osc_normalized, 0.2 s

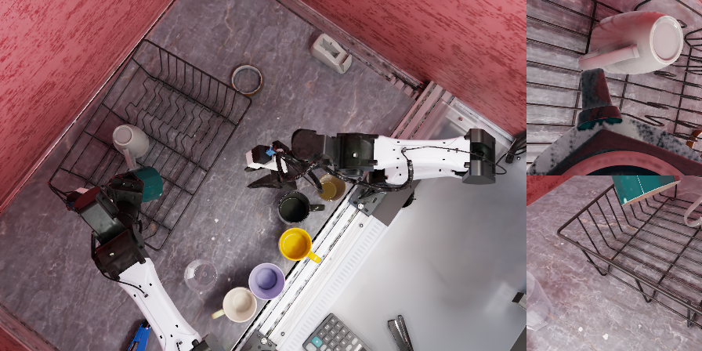R 254 -82 237, 57 71 -42, 71 -68 -20, 37. L 460 110 226, 45 -40 -80, 28 -78 56, 77. Camera 138 38 1352, 9 -12 -99, -80 -60 0

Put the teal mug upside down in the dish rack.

[-0.102, -0.033, -0.037, -0.165, 0.116, -0.015, 0.19, 0.135, 0.062, -0.042, 0.196, -0.123, -0.023, 0.24]
